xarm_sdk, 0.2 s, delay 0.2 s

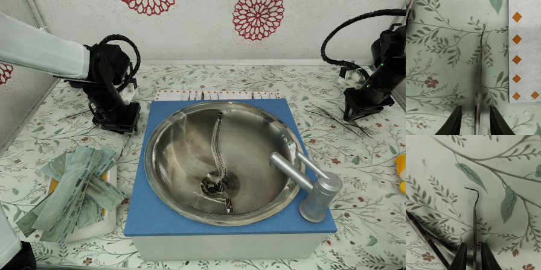R 462 -381 16, 21 5 -98, 20 -98 0, 18. L 397 234 17, 26 -5 -96, -13 -99 1, 31. Camera -71 13 486, 70 3 -72, 3 -100 -2
right.set_servo_cartesian([461.7, -381.2, 15.7, -179.8, -12.7, 11.7])
right.set_gripper_position(162)
left.set_servo_cartesian([396.9, 234.1, 17.4, 179.2, -15.3, -7.2])
left.set_gripper_position(287)

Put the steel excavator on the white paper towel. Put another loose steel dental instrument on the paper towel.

right.set_servo_cartesian([461.9, -381.3, 14.2, -179.8, -12.7, 11.7])
right.set_gripper_position(154)
left.set_servo_cartesian([399.0, 231.8, 17.8, 179.9, -16.4, -6.9])
left.set_gripper_position(294)
